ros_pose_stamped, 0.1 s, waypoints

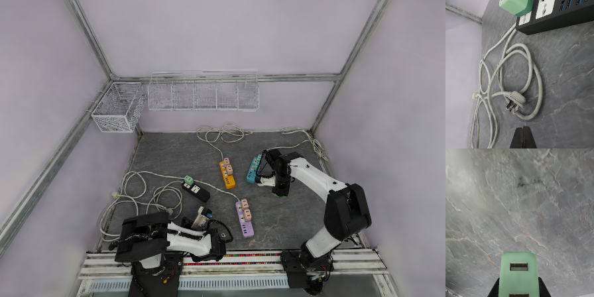R 266 -232 98, -2 -15 -99, 93 -36 4, 26. L 151 203 85, 77 45 -45, -14 -57 -81, 0. Camera -109 41 884, 63 -1 -77, -2 -100 0
right_pose: {position: {x: 0.2656, y: -0.2315, z: 0.0982}, orientation: {x: 0.823, y: 0.563, z: -0.049, w: 0.057}}
right_gripper: {position: 0.0261}
left_pose: {position: {x: 0.1512, y: 0.2028, z: 0.0846}, orientation: {x: -0.812, y: 0.256, z: -0.354, w: 0.387}}
left_gripper: {position: 0.0000}

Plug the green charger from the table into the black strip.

right_pose: {position: {x: 0.2788, y: -0.1849, z: 0.1026}, orientation: {x: 0.835, y: 0.549, z: 0.016, w: 0.025}}
right_gripper: {position: 0.0000}
left_pose: {position: {x: 0.1515, y: 0.2033, z: 0.0844}, orientation: {x: -0.811, y: 0.256, z: -0.352, w: 0.390}}
